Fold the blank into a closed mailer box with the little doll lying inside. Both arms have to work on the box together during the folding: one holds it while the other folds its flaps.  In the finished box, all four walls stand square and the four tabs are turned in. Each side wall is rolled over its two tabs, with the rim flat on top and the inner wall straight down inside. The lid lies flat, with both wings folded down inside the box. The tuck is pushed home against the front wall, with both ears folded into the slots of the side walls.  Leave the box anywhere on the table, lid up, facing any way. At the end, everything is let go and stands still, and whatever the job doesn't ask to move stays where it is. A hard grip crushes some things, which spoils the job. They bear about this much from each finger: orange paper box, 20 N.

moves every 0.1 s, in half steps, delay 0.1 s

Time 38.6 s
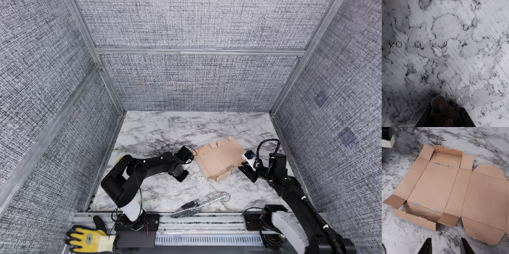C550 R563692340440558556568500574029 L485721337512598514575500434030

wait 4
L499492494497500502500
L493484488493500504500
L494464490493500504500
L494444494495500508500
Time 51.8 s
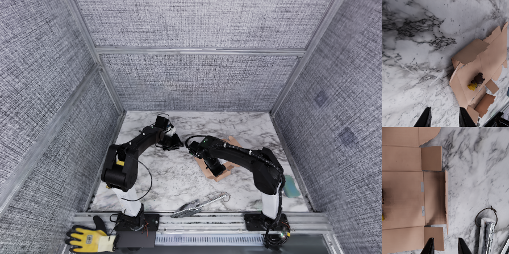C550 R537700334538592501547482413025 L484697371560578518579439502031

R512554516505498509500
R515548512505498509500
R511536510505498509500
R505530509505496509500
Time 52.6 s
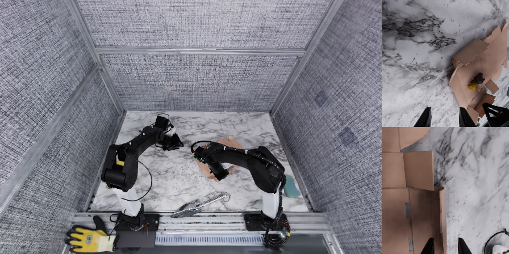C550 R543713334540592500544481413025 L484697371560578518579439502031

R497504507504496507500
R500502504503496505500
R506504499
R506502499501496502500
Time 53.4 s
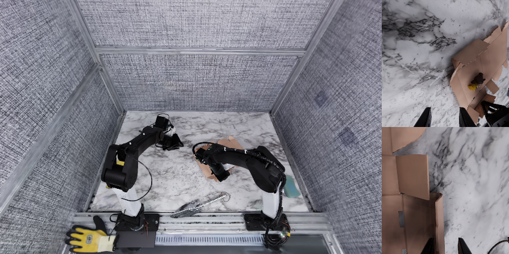C550 R545716334540592499545480413019 L484697372560578519579439502031

R495494503503498505493
R497494502
R497494502
R497496502
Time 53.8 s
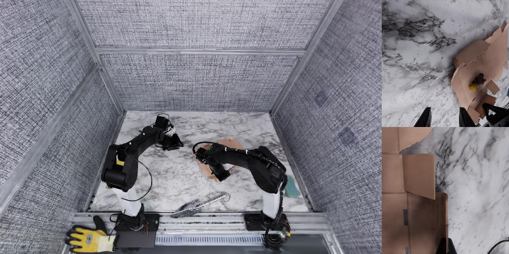C550 R545715334539592501546482413002 L484697372559578519579439502031

hold
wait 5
R498502513504486502500
R497502525508472505500
R499502533510460508500
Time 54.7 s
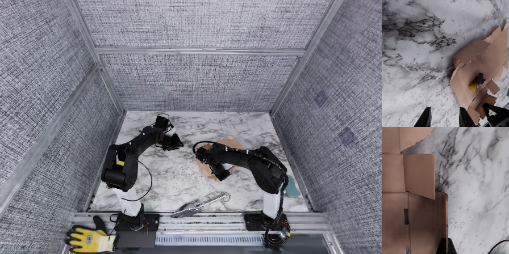C550 R544715335538593503548483414002 L484697372559578519579439502030

R502498538512454509500
R503496543513452510500
R501498547513450510500
R497498549513450510500
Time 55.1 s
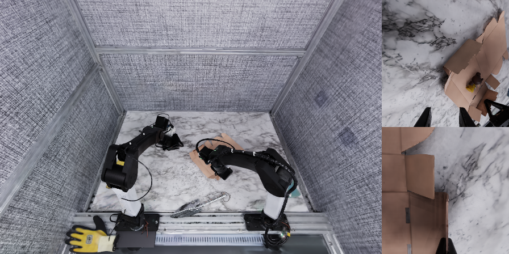C550 R546715339532594513565489425002 L484697372559578519579439502030

R494500551513448510500
R490498553513448510500
R487498555513448513500
R483496557513448513500
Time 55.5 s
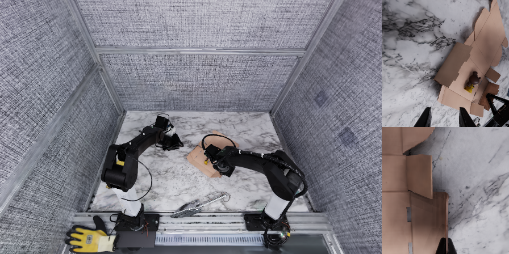C550 R548715344523594524581495442002 L484697372559578519579439502030

R481498554511446514500
R474498553509446518500
R471498553507444519500
R466496556508446521500
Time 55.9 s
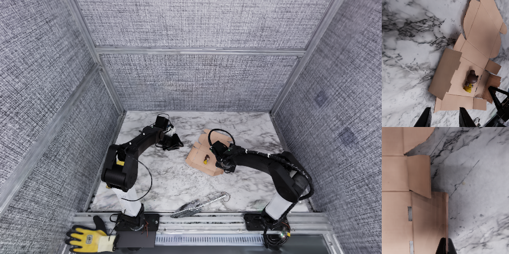C550 R549715351513594530592500461002 L484697372559578519579439502030

R463496554506444522500
R460496553506444522500
R458496554505444523500
R458498554505446523500
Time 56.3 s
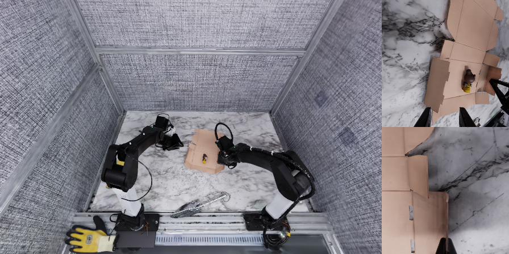C550 R548715358499595533598506483002 L484697372559578519579439502030

R455500556504448521500
R459502551504462518500
R466500547504476514500
R471500532505486511519
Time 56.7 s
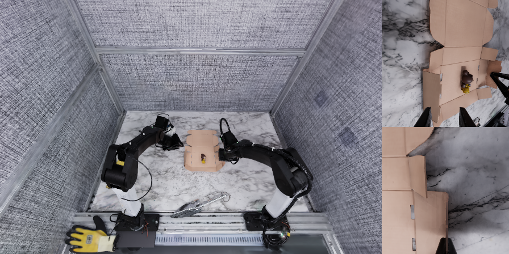C550 R547715364488594531599512502002 L484697372559578519579439502030

R472500527505492511519
R475502520504494510511
R477502519504496510500
R478502518502496508500
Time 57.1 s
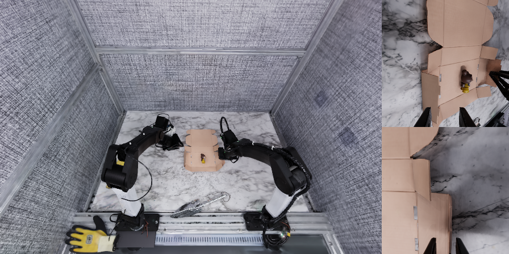C550 R546715365486594531599513505020 L484697372559578519579439502030

R478502518502496508500
R487494498493500507500 L500506496495510496500
R498484478484504505500 L500510493490518492500
R509462464480508505500 L497518499485522488500
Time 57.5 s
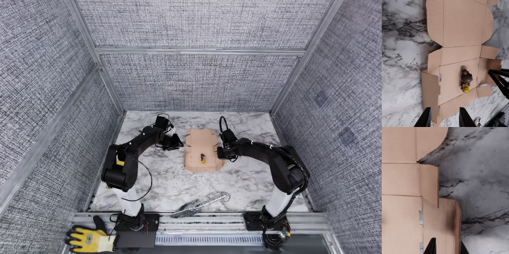C550 R544715367483594530599515506020 L484697371560578518579439500030

R513446457477512505500 L492532510480524487500
R502436473480504517500 L487544510473524486500
R488430491481494530500 L489546505472526485500
R488446512479490539500 L491540501472526485500
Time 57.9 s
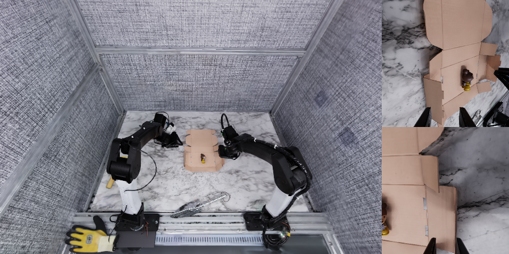C550 R545709365480595523598520502020 L483700376565576508576435496030

R494466520474488542500 L490536499471526483500
R496486521469486540500 L491536496471526483500
R496500517464484541500 L490538495468524482500
R493498511464482541500 L489538490465524482500
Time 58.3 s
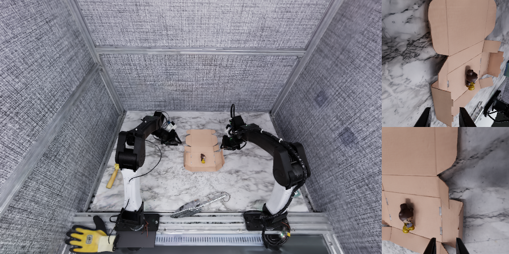C550 R546703373461591515592539502020 L481704381569572495572431492030

R491488512465482543500 L488534488463524483500
R493494511470482535505 L491532496472516485500
R495502503474482526505 L493530500478508488500
R493506485477486516500 L496522493480502491500
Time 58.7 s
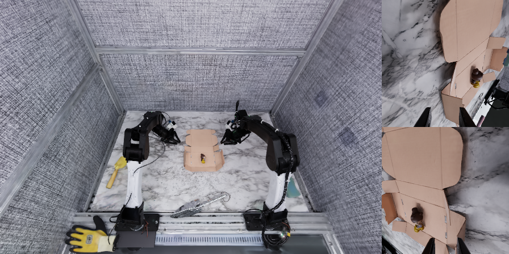C550 R547703382445584503584555502024 L479709386571568483568427490030

R488508477475484513500 L501516490483500492500
R486510478474482511500 L501514486483500492500
R485514483474478511500 L501516483481500493500
R487518480471478511500 L499516484481498493500
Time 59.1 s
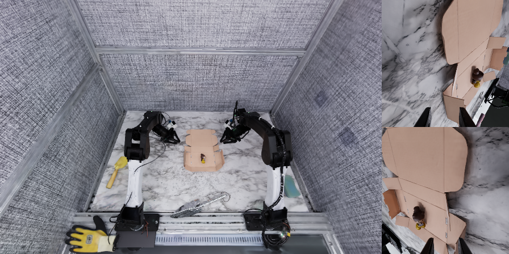C550 R546704384441581494581559505025 L479709386572567482567426489030

R491514470473484510500 L499518484481498493500
R494506471479490508500 L499518484482498494500
R494500475484494505500 L499518487485498495500
R494498487489498505500 L499508491491498496500
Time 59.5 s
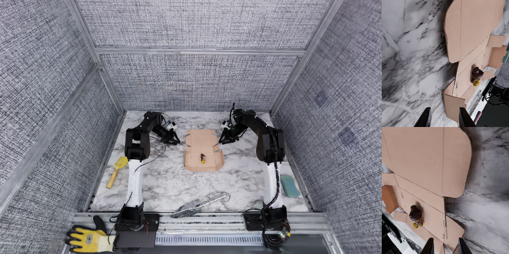C550 R545707385441579484579561507025 L479711385573565479565425493030

R492502495491498505500 L501498497
R494506490489500505500 L502496499
R494506487486500504500
R496504482486500504500
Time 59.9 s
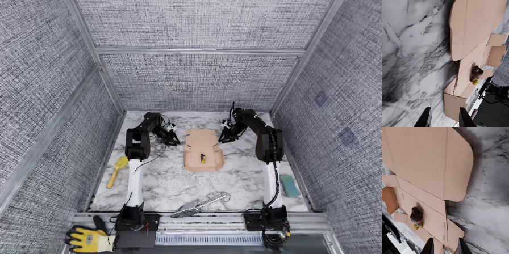C550 R545707387440579485579561508025 L479711384574563478564423496030

R496502482488500503500
R496500479488500503500
R496500479488500503500
R496502482489500505500
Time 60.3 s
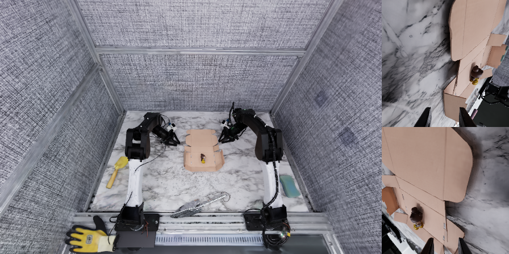C550 R544707386440578484579561507025 L479711384574563478564423496030

R496502486492500502500
R498504492
R500502496
R501502497
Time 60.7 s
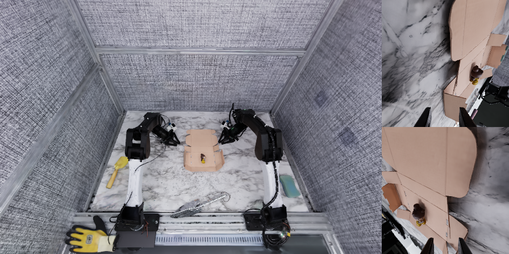C550 R544707385439577481578563505025 L479711384574563478564423496030

hold
hold
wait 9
R502504499502498499500 L507502500503500501500
R502508496503496498500 L517506501506500501500
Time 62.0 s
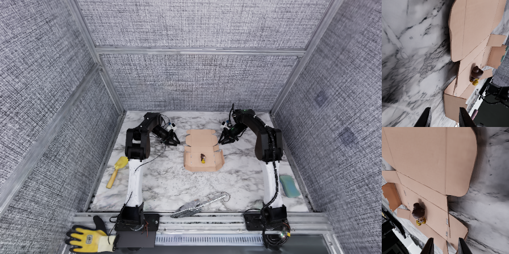C550 R544707384439577481578563505025 L479711385574563478564423495030

R502510492503494498500 L529508494
R503508489505494497500 L540502489507502500500
R497508495508496498500 L547494488507502500500
R491508501510498496500 L545490493509502499500
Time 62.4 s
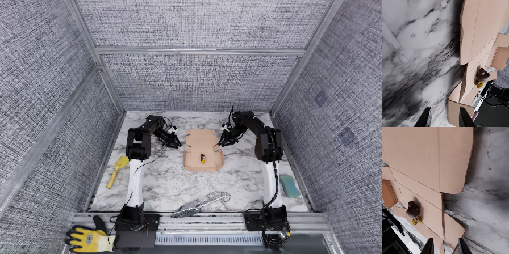C550 R544711382440576478578563504025 L482716382574564477565424496030

R489496509512500497500 L532486499509500499500
R484492512515500498500 L525490503506498499500
R482490509512500497500 L524490504506498499500
R482488509512500497500 L524490504506498499500
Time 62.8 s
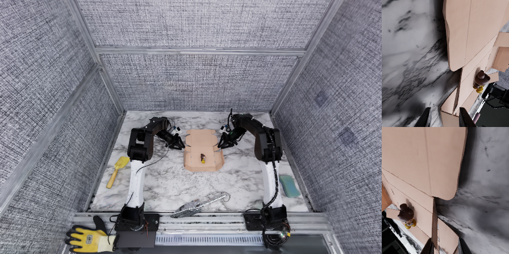C550 R543715380440577477578563505025 L487717381573564477565424495030

R483484510512500497500 L526488500
R487480513512502497500 L520484502
R490480506510502496500 L518486498
R490480504508500498500 L516486495502502499500
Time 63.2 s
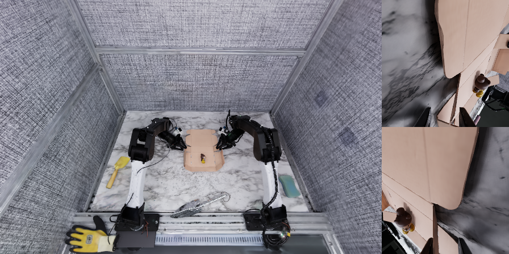C550 R541717380440577477578562506025 L489718380573565478565424495030

R491478501508500498500 L515488491
R491474505508500498500 L515488493
R493472504508500498500 L510488494
R494470509508500498480 L508488498502500499475
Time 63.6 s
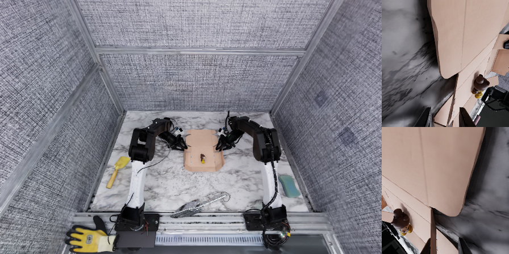C550 R541718379440577476578562505025 L490718379573565477565424494030

R494470509508500498480 L506488499502500499475
R496470509508500498492 L506486499502502499488
R504482510509500492500 L507486500
R505484509509500492500 L506486501
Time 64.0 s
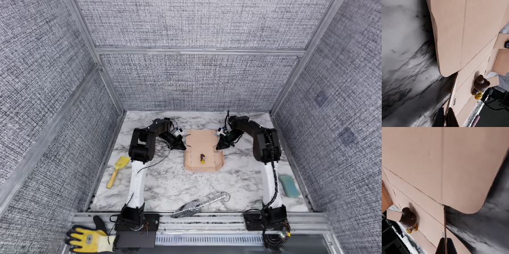C550 R539716379438575476576565505002 L491718379573564477565424495004

R505486509507500493500 L504486500
R505486509507500496500 L503488501
R504490507 L499492503
R500490507 L495494503
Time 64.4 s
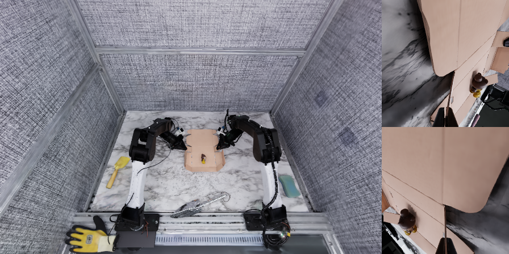C550 R540716379442578477579561507002 L492717379573564477565424493003

R499490506 L495496503
R498492504 L496498500
R498492504
R498494504
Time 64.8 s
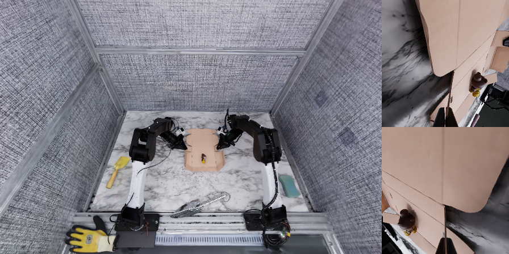C550 R540715379443579478579560508002 L492716379573564477565424493003

R498494504
R498496501
R498496501
hold
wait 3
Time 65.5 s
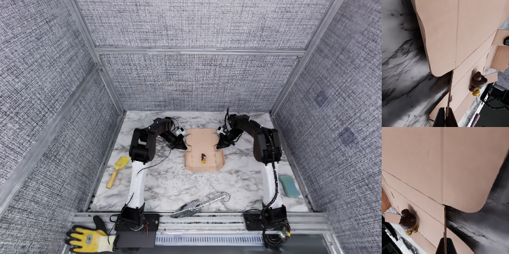C550 R540715379442579479579561508002 L492716379573564477565424493003

hold
hold
hold
R497500502499504498500 L491506501498496515500
R493502504498506497500 L483510499493492530500
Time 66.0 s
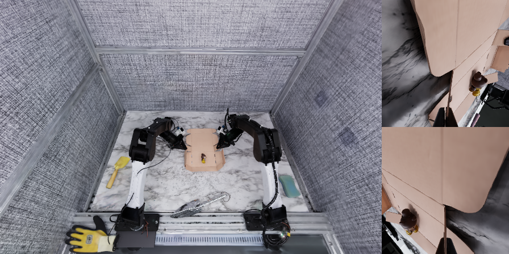C550 R540714379442578479579561508002 L492716379573564477565424493003

R490502506498506492500 L481506500492492545500
R490506506498508485500 L482500502493492554500
R490510511502508480500 L485500507500492557500
R491514512504508476500 L487500506502490557500
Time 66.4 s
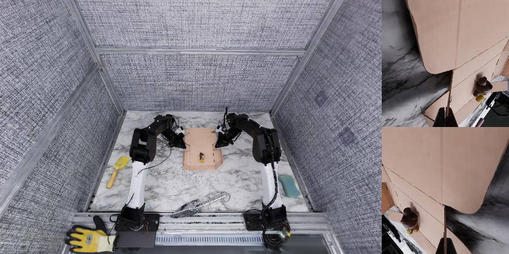C550 R537713381442579480579561508002 L490715380563575478576435494003

R491514515510508475500 L489502509509488556500
R491510520518508475500 L493500516517486555500
R493506519526508477500 L498500515524486551500
R496508517531510478500 L506498517532484548500
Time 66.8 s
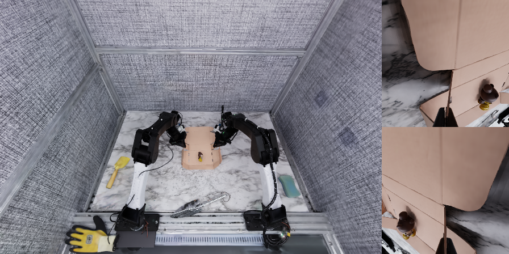C550 R535713382449585485584553509002 L490713381544588483589455494003

R500510512533510482500 L510502513535484542500
R498514513536510482500 L512508512537484538500
R499514514537508484500 L511514510538484531500
R496514517541508487500 L509518511540484527500
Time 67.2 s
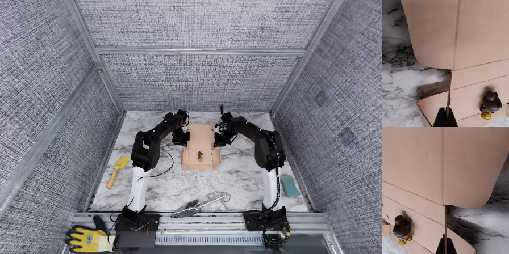C550 R535711381454589499588545513002 L492709381528596499596472491003

R493514516540506489500 L511522510539488518500
R491518515541504491500 L511524510539490514500
R491520515542502493500 L508526509537490510500
R491522512542500493500 L506528506536492509500
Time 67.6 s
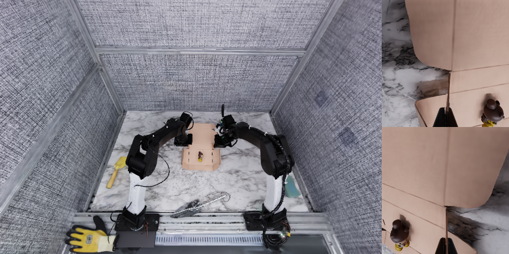C550 R535710380457589514590541517003 L493707380521596518597480489002

R492524510541500494500 L505530504535492507500
R494514513542502495500 L505516509540492504500
R497504518545502496500 L507502515543494502500
R498500520547504497500 L508496516545494501500
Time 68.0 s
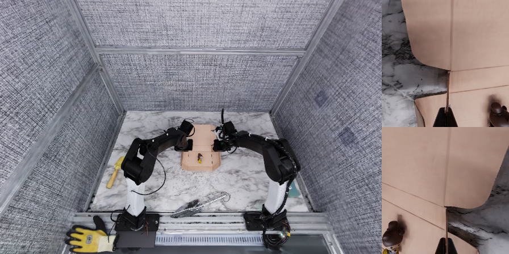C550 R534713377457586527590537524002 L493711376518594530598484488002

R498500520546504495500 L507498515543494502500
R498502520545504496500 L507500515543492502500
R497500518545504496500 L507500515542492500500
R499498517545504496500 L506498513542492500500
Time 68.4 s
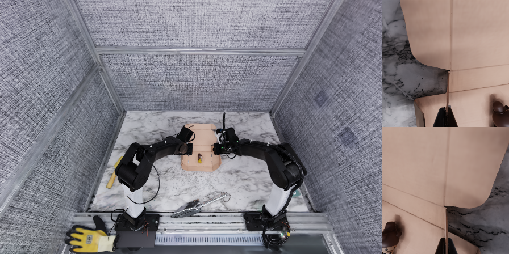C550 R534713376458581541590532530002 L493711374518588545598487486002

R499496514545504496500 L506498513542494500500
R499496514543504497500 L506496513542494500500
R499494514543504497500 L506494513542494500500
R499494514543504497500 L506492513544494499500
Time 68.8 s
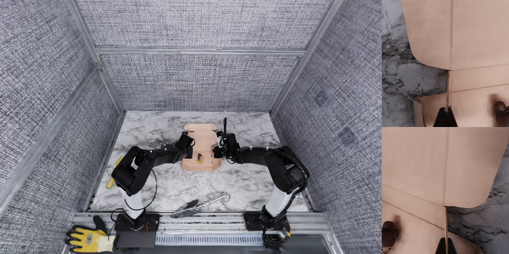C550 R534714375458574553590527534002 L493713373518580557598489484002

R500496512536502497500 L505494511533494501500
R501498509526502496500 L502496508523496500500
R503502505516502495500 L501500506515496502500
R502508499510502494500 L500506500511498503500
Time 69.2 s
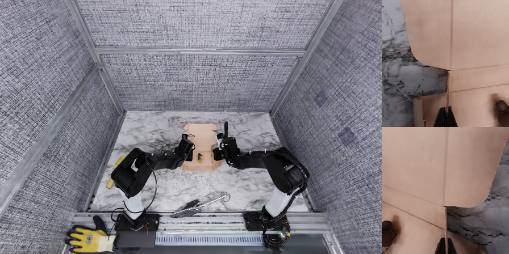C550 R534714375458568561590524536002 L493713373518574565598491484002

R505514492507500493500 L499510494509498504500
R505516492507500493500 L499510494508498505500
R506514494507500493500 L500508496508498505500
R505512497507502493500 L499506498507498503500
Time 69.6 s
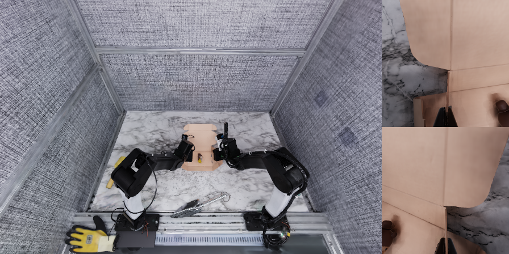C550 R533714375458567561590523536002 L493713372518573566598491484002

R505512497506502494500 L499508498507498503500
R505512497506502494500 L499508498507498503500
R505512497506502494500 L499506498507498503500
R505512497506500494500 L499506498505498504500
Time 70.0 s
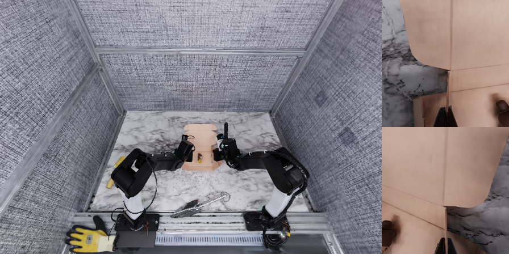C550 R533714375458566562590523537002 L493713372517572567598491484002

R505512497503500493500 L498506501
R504512500 L498506501
R504512500 L498506501
R504512500 L498506501
